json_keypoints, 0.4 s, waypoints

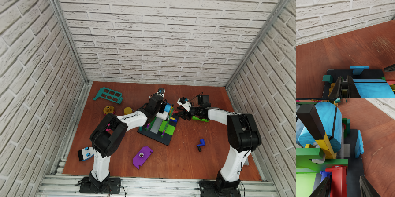R 429 -123 82, 33 76 -56, 92 -40 -1, 50. L 459 -1 149, 81 -35 -47, -40 -92 0, 9. Camera -111 93 905, 61 -2 -79, 2 -100 4
{"right": {"points": [389.9, -214.2, 148.4, 397.3, -108.8, 81.7, 461.2, -136.5, 81.3]}, "left": {"points": [361.9, 41.5, 205.3, 453.2, -14.5, 149.1, 464.9, 12.5, 149.0]}}

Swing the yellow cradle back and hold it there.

{"right": {"points": [404.8, -222.7, 142.7, 391.0, -107.9, 95.5, 450.3, -132.8, 68.9]}, "left": {"points": [362.0, 41.5, 205.2, 455.1, -10.3, 149.2, 463.1, 8.0, 149.1]}}
